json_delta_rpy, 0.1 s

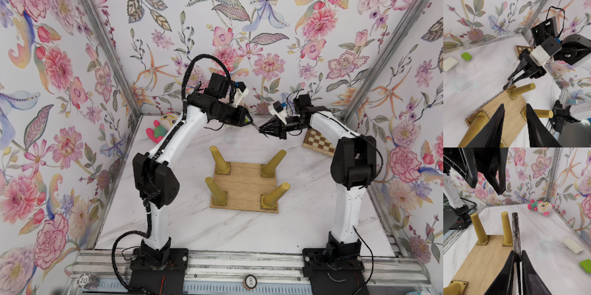R 443 -81 209, -1 96 -26, 99 -2 -10, 12. L 411 -8 297, 31 -71 -63, -60 -66 45, 34. Camera -148 75 858, 61 1 -79, 0 -100 -1

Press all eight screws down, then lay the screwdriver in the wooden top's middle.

{"right": {"position": {"x": -0.3, "y": 1.1, "z": 0.2}, "rotation": {"roll": 0.1, "pitch": 0.0, "yaw": 0.2}, "grip": 0.00}, "left": {"position": {"x": 0.0, "y": 0.0, "z": 0.4}}}
